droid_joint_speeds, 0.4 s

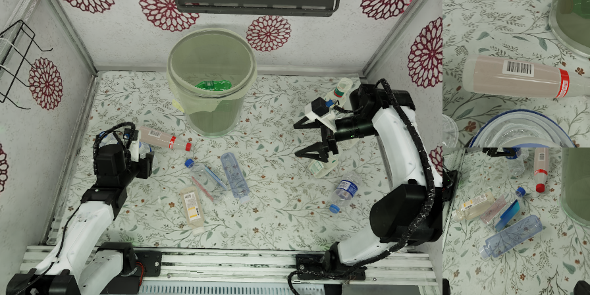R joints -4 102 93 -90 -60 -86, 309 -181 244, 0 86 -51, 98 -11 -19, 93. L joints -1 62 26 -1 7 6, 319 280 108, 79 -13 -60, -17 -99 -1, 59. Camera -25 38 860, 44 -1 -90, 1 -100 2

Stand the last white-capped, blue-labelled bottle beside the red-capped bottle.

[0.00, 0.00, 0.00, 0.00, 0.00, 0.00, 0.00, 0.00, 0.00, -0.01, 0.00, 0.00, 0.00, 0.52]
